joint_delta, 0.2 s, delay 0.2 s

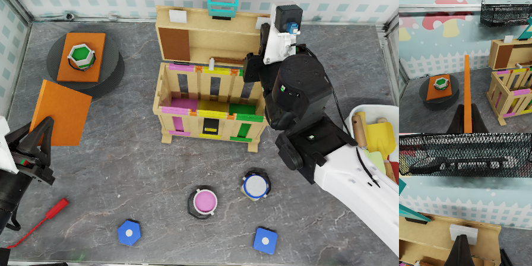R joints 30 94 67 20 22 2, 476 -106 300, 99 13 -11, 13 -99 0, 0. L joints 6 34 33 -6 20 4, 284 275 286, 96 -24 -14, -25 -97 0, 6. Camera 122 1 729, 33 2 -94, 3 -100 -1

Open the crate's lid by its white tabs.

R481527529513481491500 L500500500500500500494
